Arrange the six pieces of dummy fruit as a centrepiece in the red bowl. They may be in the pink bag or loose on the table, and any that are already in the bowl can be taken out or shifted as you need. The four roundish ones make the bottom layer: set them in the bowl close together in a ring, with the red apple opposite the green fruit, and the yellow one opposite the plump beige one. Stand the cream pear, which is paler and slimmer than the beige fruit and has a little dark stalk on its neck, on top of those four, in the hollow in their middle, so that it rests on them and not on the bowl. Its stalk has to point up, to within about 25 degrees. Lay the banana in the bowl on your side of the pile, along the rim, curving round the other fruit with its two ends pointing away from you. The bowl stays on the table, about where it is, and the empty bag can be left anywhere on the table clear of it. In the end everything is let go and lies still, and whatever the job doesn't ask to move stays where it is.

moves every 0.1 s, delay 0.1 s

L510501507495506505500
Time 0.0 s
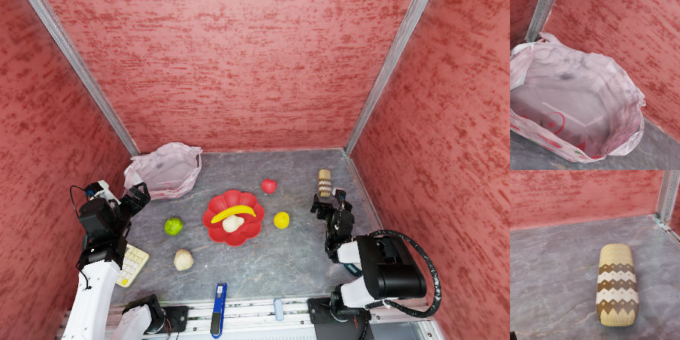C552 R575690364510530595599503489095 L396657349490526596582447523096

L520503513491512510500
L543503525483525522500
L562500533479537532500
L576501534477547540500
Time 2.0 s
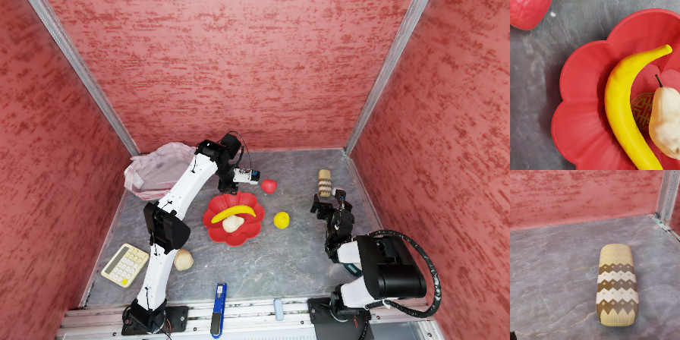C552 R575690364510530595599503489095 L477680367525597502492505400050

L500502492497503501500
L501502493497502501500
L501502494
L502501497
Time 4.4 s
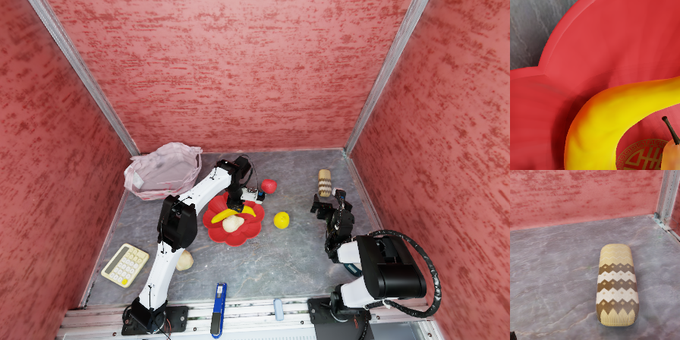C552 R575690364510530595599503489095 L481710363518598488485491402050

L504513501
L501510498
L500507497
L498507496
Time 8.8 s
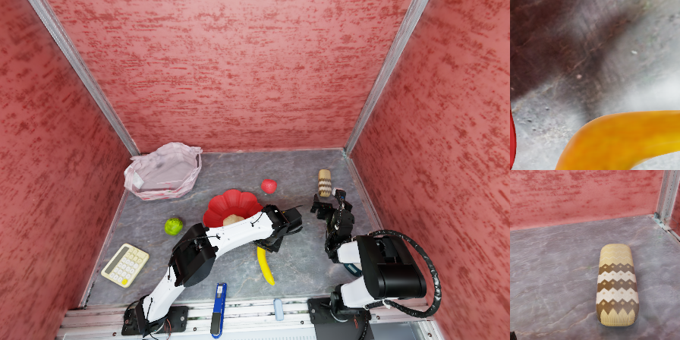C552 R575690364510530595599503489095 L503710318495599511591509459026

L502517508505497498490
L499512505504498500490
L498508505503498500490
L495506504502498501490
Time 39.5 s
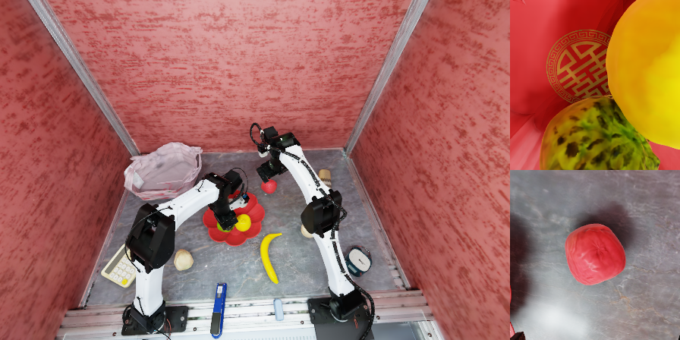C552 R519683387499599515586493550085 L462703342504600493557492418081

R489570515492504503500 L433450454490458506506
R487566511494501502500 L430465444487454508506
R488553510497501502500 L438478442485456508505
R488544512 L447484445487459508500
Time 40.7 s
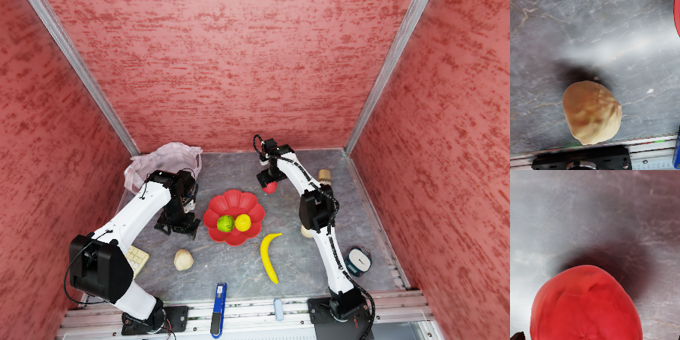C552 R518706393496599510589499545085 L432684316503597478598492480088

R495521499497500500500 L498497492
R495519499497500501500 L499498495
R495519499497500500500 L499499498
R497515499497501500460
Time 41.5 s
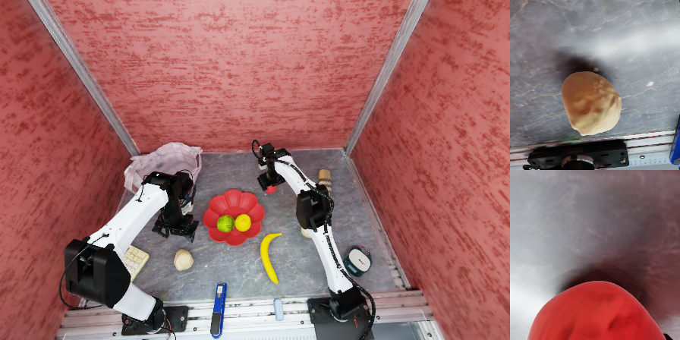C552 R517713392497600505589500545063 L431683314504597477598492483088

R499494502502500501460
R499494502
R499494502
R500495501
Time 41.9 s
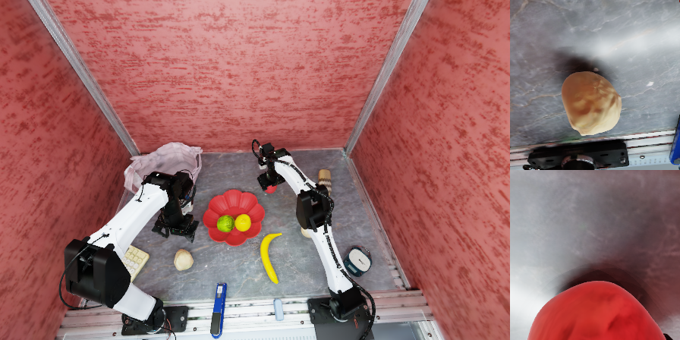C552 R517713393497600506589500545063 L431683314504597477598492483088

R500495500
R501495500
R501495499
R501495499
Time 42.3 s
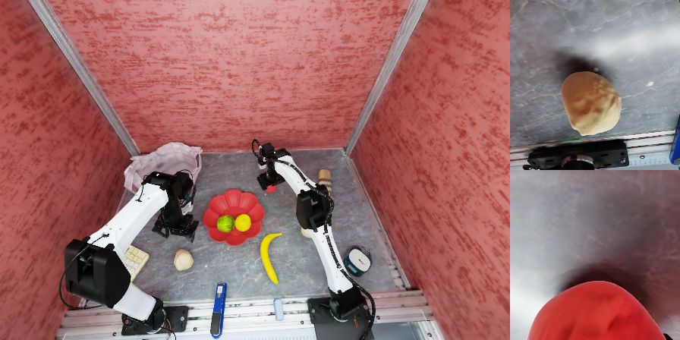C552 R517713393496600507589501545063 L431683314504597477598492483088

R501496499
R501497499
hold
hold
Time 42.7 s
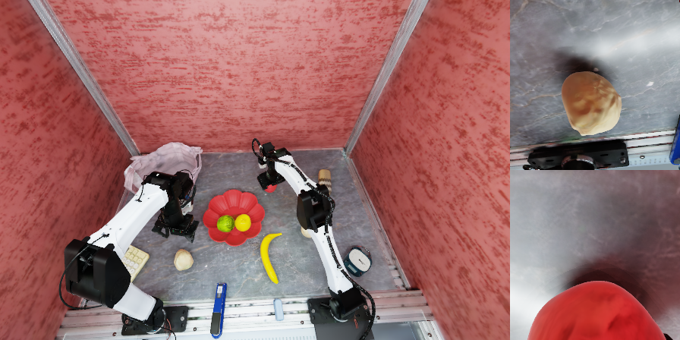C552 R517712393496600507589501545063 L431683314504597477598492483088

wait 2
R501488498
R502476497
R501448491501500500490
R501426486503500501490
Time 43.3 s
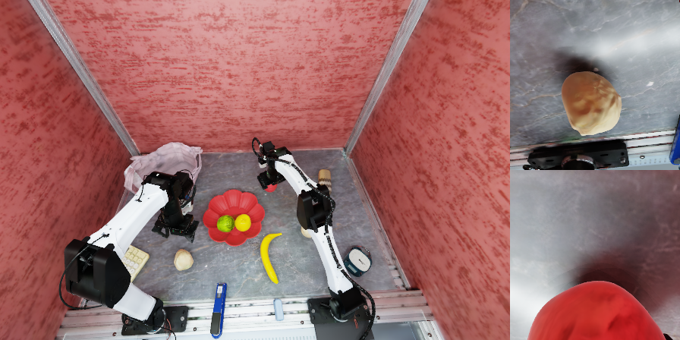C552 R517709393496600507589501545063 L431683314504597477598492483088

R480432467
R459444449
R439471435496499498490
R430494431494500497490
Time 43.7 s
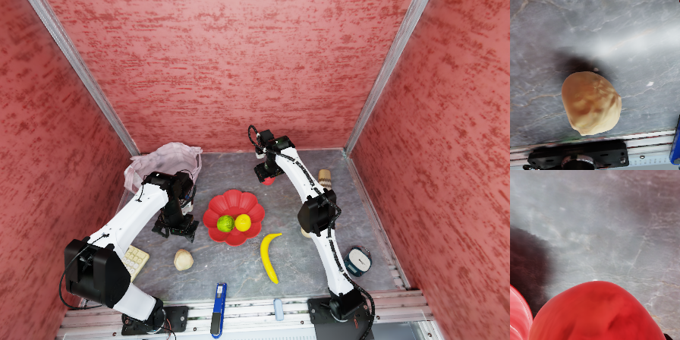C552 R509686384492599513589501546063 L431683314504597477598492483088

R438523439493502496490
R449539451495505496490
R470551479499507497490
R486553506503507499490
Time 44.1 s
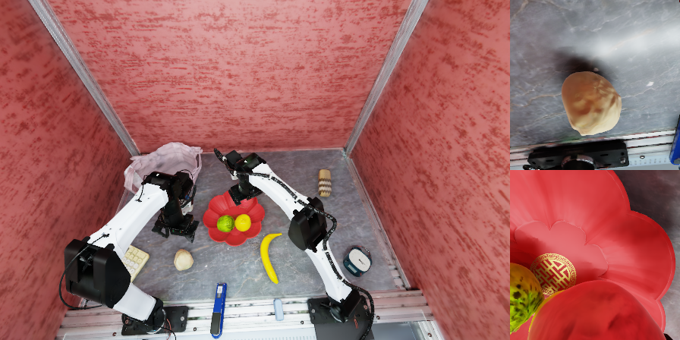C552 R487692359496600502586503551063 L431683314504597477598492483088

R495545522506507501490
R498537526507505501490
R500535517504503499490
R501533510501502497490
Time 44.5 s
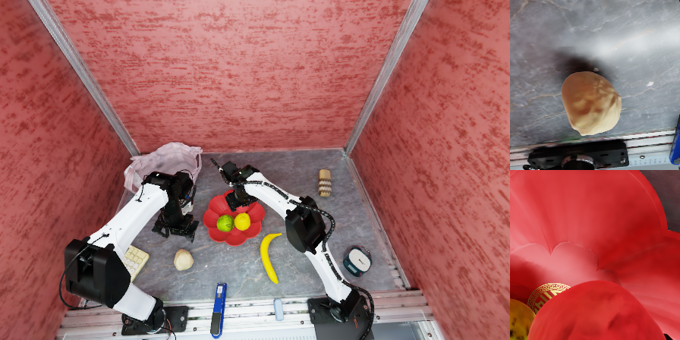C552 R484702361493600506588503547063 L431683314504597477598492483088

R503528507500501497490
R502523507500501497490
R504523505499501496490
R504521505499501496490
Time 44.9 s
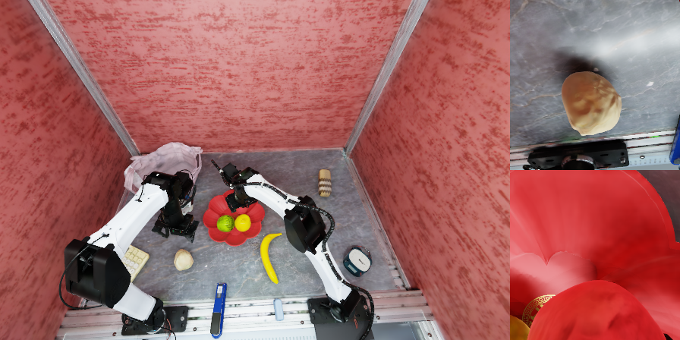C552 R484704362492599507588503547063 L431683314504597477598492483088

R505521504499501496519
R505521504499501496519
R505519503499501496517
R505514502499501497500
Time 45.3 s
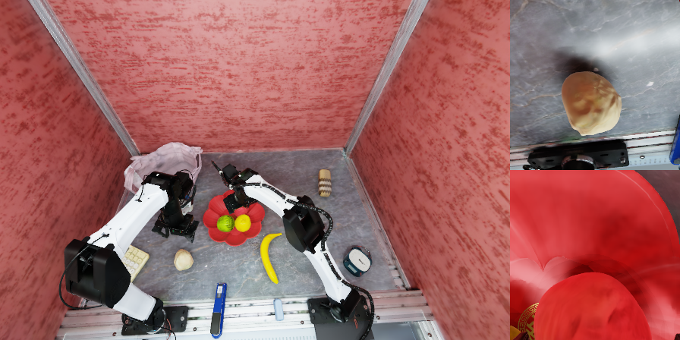C552 R484707363493600507588502547080 L431683314504597477598492483088

R504507502
R504502501
R503500501
R503500501
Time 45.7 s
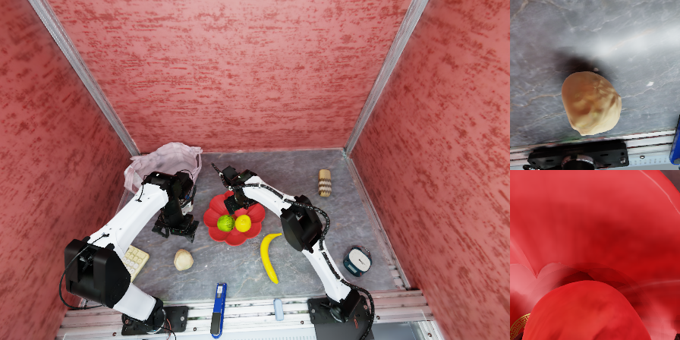C552 R484710363495600507589501546081 L431683314504597477598492483088

R502500500
hold
hold
hold
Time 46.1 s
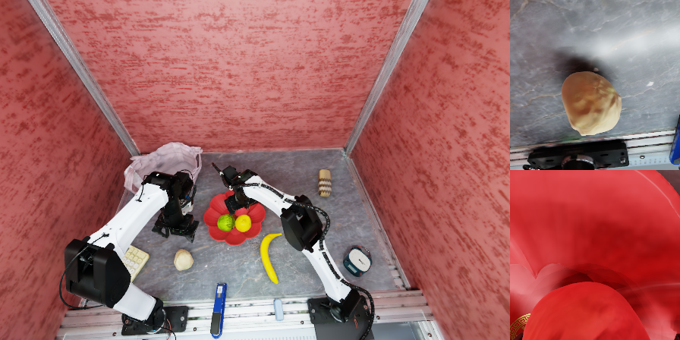C552 R485710363496600507589501546081 L431683314504597477598492483088

hold
R501488498 L498511497497500502500
R502477496 L497521493493500503500
R503450491 L495542486491500503500
R503425487 L494559480492500503500
R507415466501504502496 L495560481496500501500
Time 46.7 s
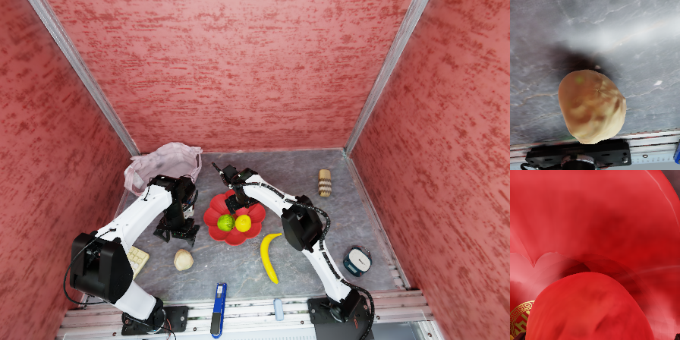C552 R486706362498600506589499545081 L430690310502595469598493483088

R512416442501507502500 L497554488
R521430419500511501489 L500542496504500499500
R521445408500512502491 L501534498505500499500
R524463409501514502487 L501526500504500499500
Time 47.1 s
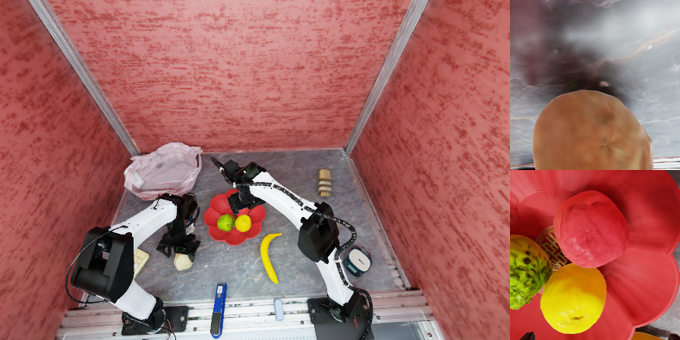C552 R492685347499600506592499539071 L428705303500594465598494483088

R527474414502516502492 L501521498503500499500
R528482427503516503491 L501514499
R527485436504516504495 L501509498
R522488455504514505500 L501505498
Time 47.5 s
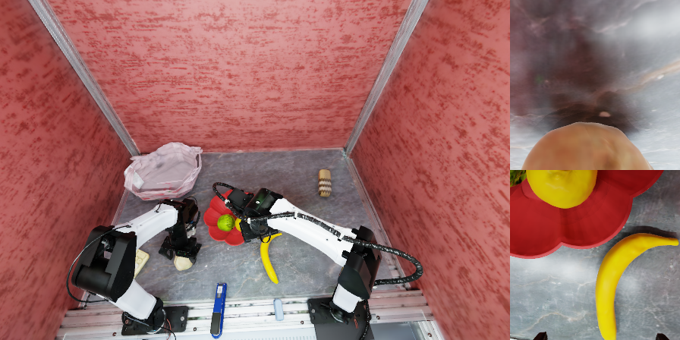C552 R503680319502600505596497527058 L428710304501595467598493483088

R516490468504511505500 L500504497
R507492484503507504500 L500503496500500501460
R502493492503504503500 L500503495499500501460
R498492496502502503500 L499503496499500501460
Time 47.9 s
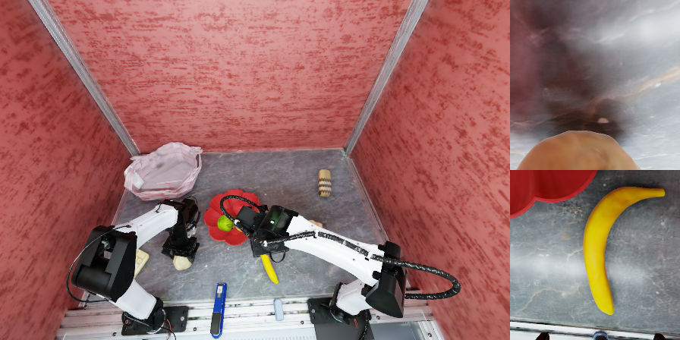C552 R509679309501600507599498517057 L428711304501595468598493483067

R498492497502500503500 L500501497500500500460
R498492497502499503500 L500501498500500500460
R498492497502499503500 L500500499500500500460
R498493497502499503500
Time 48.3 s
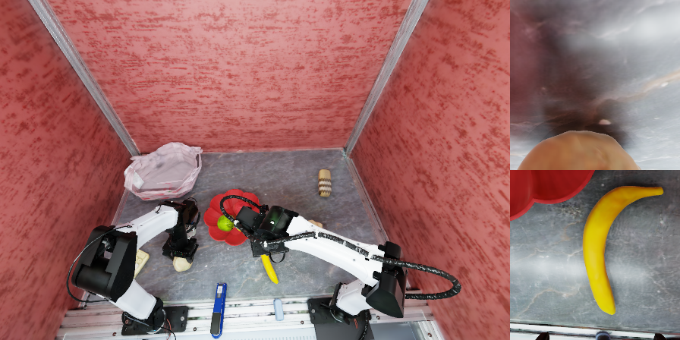C552 R509678309501600507599498515057 L428712303501595468598493484063

R499494498
R499497499
hold
hold
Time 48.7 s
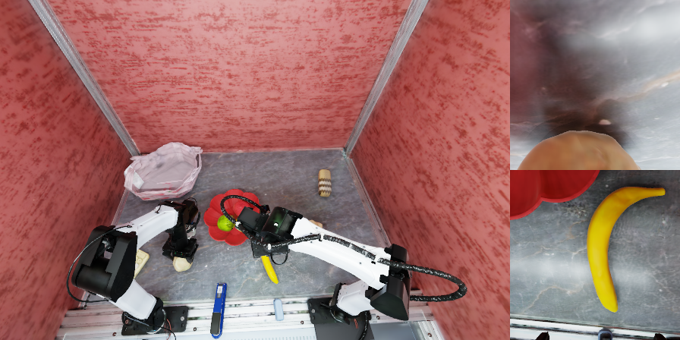C552 R509677308498600509599500516057 L428712303501595468598493484063

hold
L501489504
L502479508
L504456516
L505437522
L515436536502489500490
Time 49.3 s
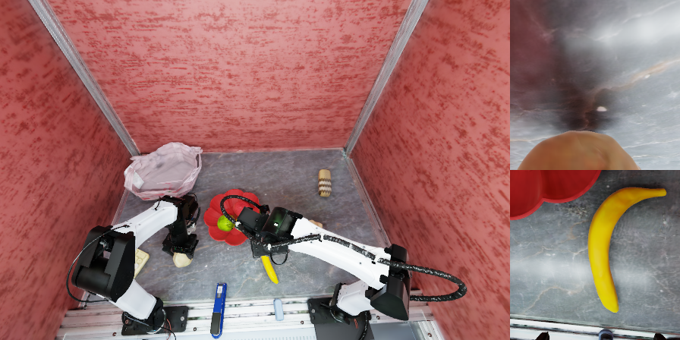C552 R509677308498600509599500516057 L429705307502595470598493484063

L522444543502479500490
L531464551500467499490
L537480555499459498490
L542489559499454496490
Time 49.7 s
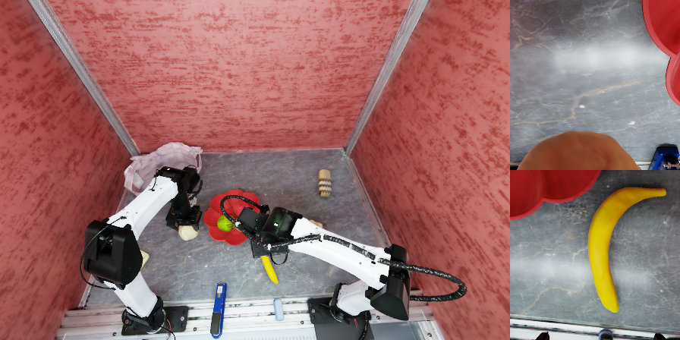C552 R509677308498600509599500516057 L437688326508598479600492502063

L545493563500451494490
L548498565499450492490
L550503566497449491490
L548522550492456493490
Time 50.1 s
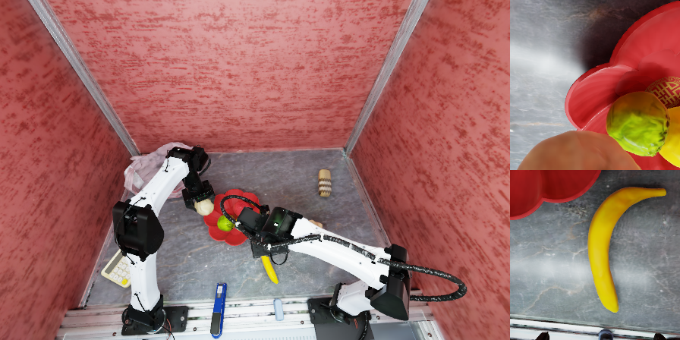C552 R509677308498600509599500516057 L452687349521597490588485545063

L545538534487462496490
L534547511486475499490
L526547501489485501490
L517537497493492501490
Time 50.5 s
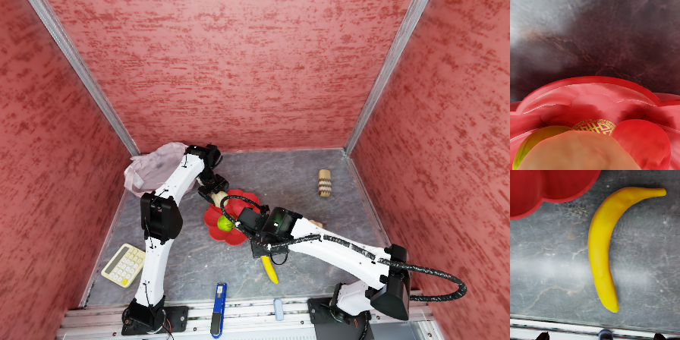C552 R509677308498600509599500516057 L465698359527596488568490573063

L512530498496495500490
L509526501498497500490
L507523500
L506517502
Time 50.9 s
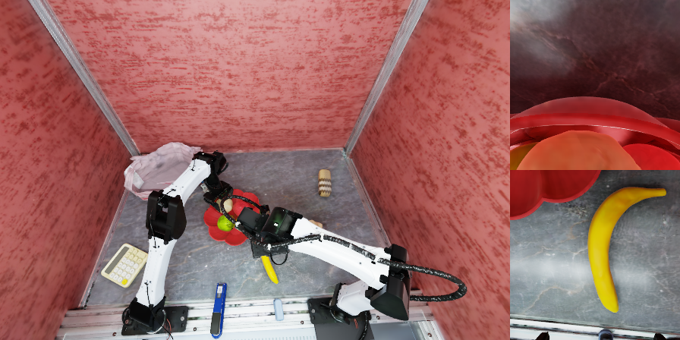C552 R509677308498600509599500516057 L468706357526595485564495577063

L504512502
L503508503
L503508502
L502507502499500499519
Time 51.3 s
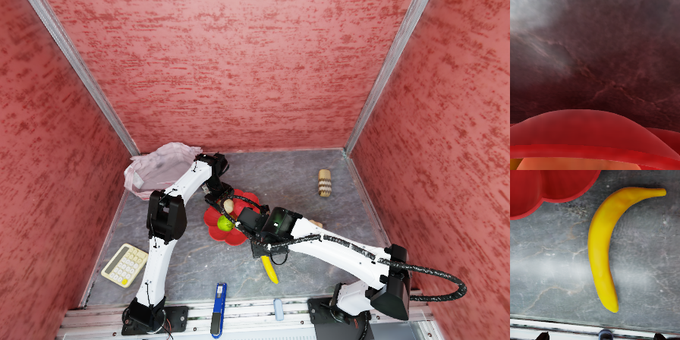C552 R509677308498600509599500516057 L469708358526595485564494577063

L502507502499500499519
L502506501499500499517
L502504502
L501501502
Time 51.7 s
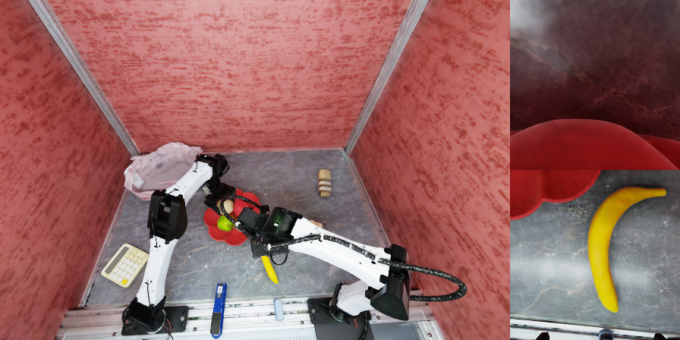C552 R509677308498600509599500516057 L469709357527595484563495577080

hold
L500499502
hold
hold
hold
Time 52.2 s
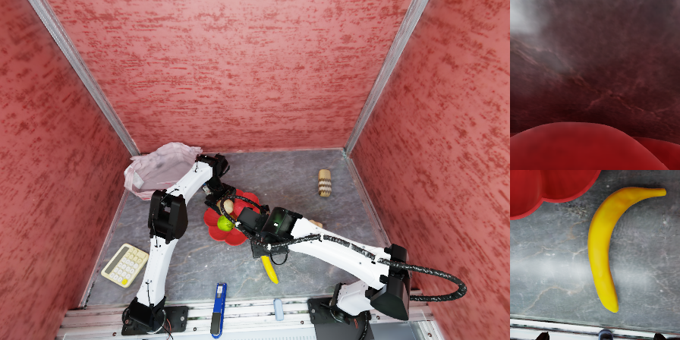C552 R509677308498600509599500516057 L469710358527595484563495577080

hold
hold
R502501504497501501500 L496490502501501499500
R504502508495503503500 L493480504502502498500
R507505515489505507500 L480461503506513490500
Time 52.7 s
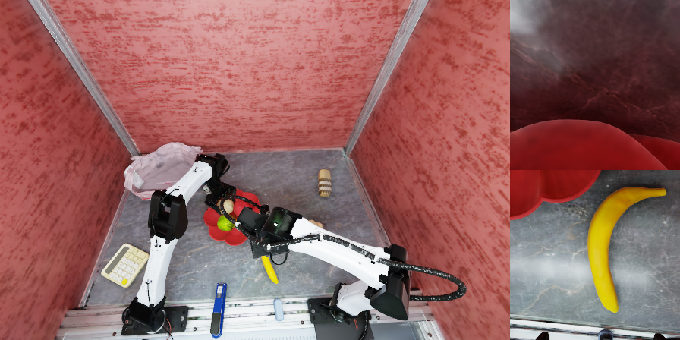C552 R509677308498600508599500515057 L470709358528595485564493577080

R509506522485507511500 L468447499510525482500
R504519520485506512500 L457441491516536474500
R497530514487503512500 L455436485523543468500
R489540505492499510500 L461441476530548466500
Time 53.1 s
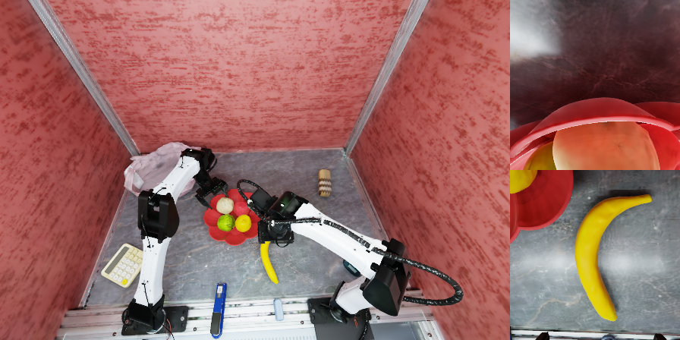C552 R514681317494600498600506502057 L459699359540591486575476562080

R483544502495497509500 L469450474535550464500
R481541503499497508500 L473460474541549465500
R481539506501498508500 L475463477547548465500
R482533507502498507500 L475464479554544468500
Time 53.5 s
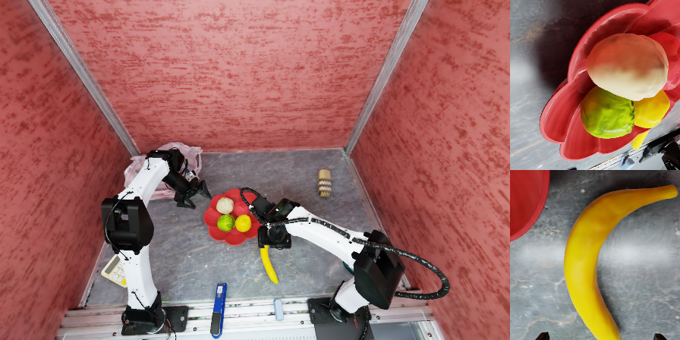C552 R513697316492599491600508502057 L445687350562578489578440516080

R482528506502498507500 L476462480560541469500
R483522505501498507500 L478463480565538473500
R485519504501499506500 L479464480569535475500
R487516503501499505500 L481467480572532480500
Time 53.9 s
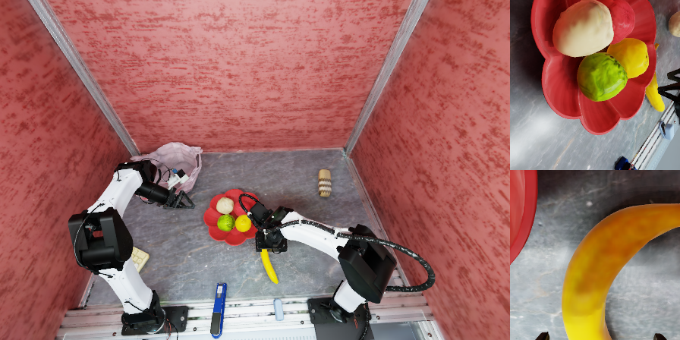C552 R511707317491599491599510503057 L435682343578562499556429458080

R489514501500499505500 L482468480574528483500
R491511501500500505500 L486471483571523488500
R492509501500500504500 L489473485567518492500
R492507500499500504500 L494476489555514495500
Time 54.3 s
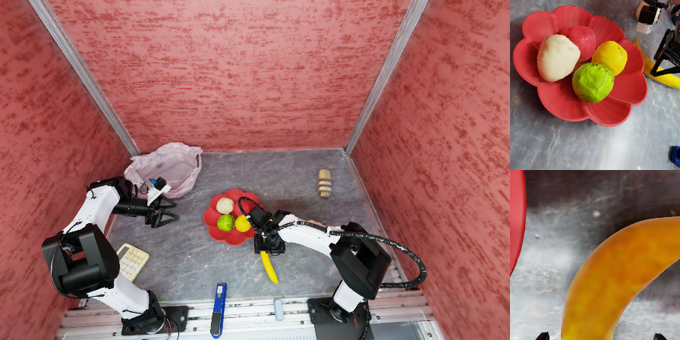C552 R510712317490599492599511504057 L428677338587548513533464413080

R492506500499500504500 L496479492545510497500
R494504499499500503500 L500483496532506497500
R494502498498500503500 L502487496520503497500
R494500498498500503500 L503488497513502498500
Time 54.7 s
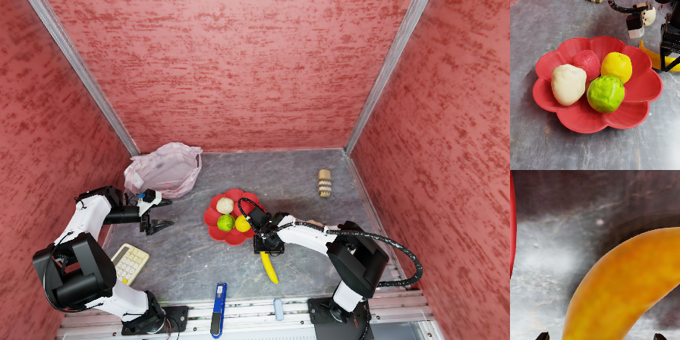C552 R509714317489599493599512504057 L426674338589541521524498403080

R495500498498500503500 L502489498509500498500
R495499498498500503500 L502489497507500498500
R495499498498500503500 L502489497506499497500
R496499498 L502491497505499498500
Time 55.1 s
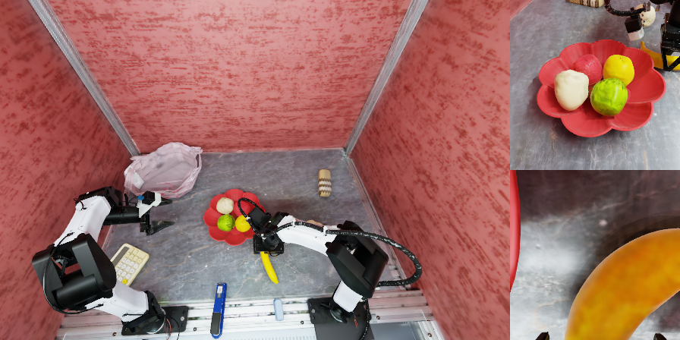C552 R509714317488599493599512504057 L426673338589540522522504403080

R497499499499500502460 L502495498503499498500
R498499499500500501460 L501498499
R499500500500500500462
R500500500500500500476
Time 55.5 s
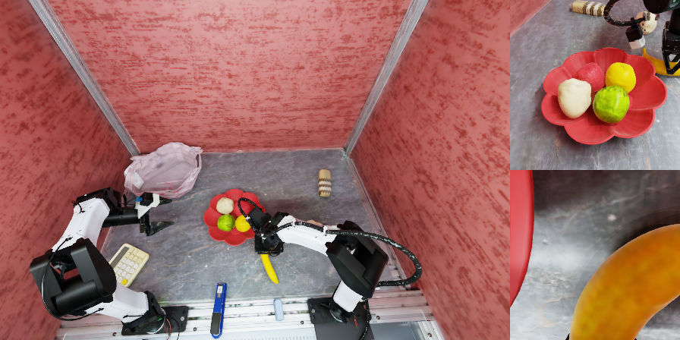C552 R508714317486599491599514503025 L427671337590537524523508403080

R500500500500499500476
R500500500500499500476
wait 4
R500489501
R499479501
R500454501
R499432501
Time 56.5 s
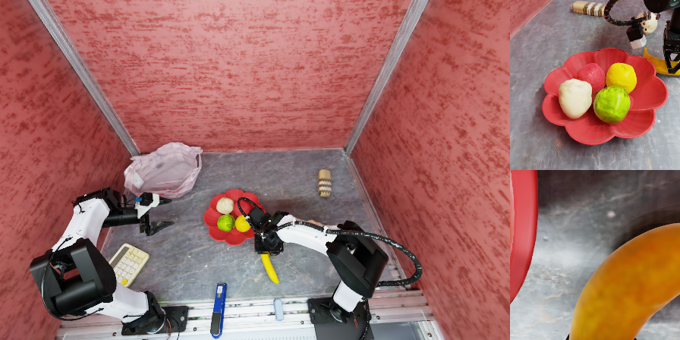C552 R508712317487599490599513503025 L427671338590537524523508403080

R491425505503481500490
R485429507505463498490
R481451507505446494490
R480472505504436490490
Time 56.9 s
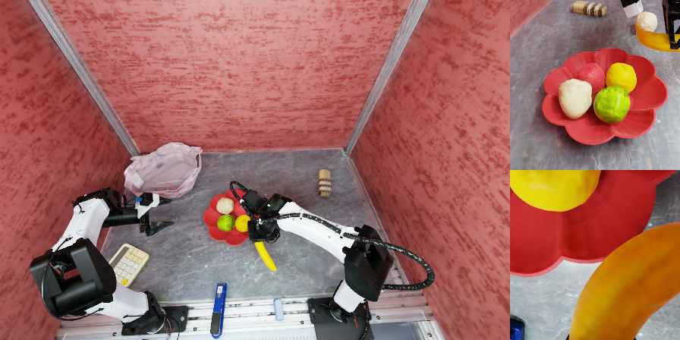C552 R500689322483598495596518522024 L427671338590537524523508403080

R481488505504431488490
R481491507505429489490
R480490509505428491490
R479490509505427493490
